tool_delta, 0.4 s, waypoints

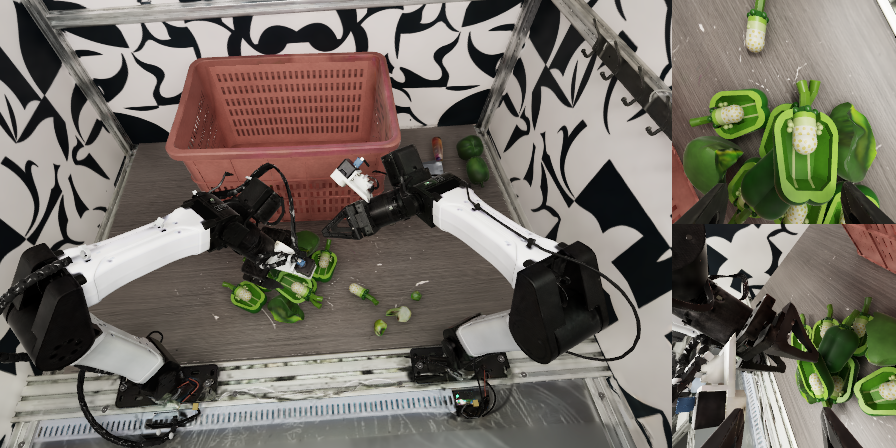R -16 614 411, -89 45 -8, 28 68 67, 51. L -120 710 375, 39 92 6, -40 23 -89, 75. Camera 841, -1 82 57, 100 2 0

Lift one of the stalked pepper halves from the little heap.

R500500500500500500501 L502513512491502496499
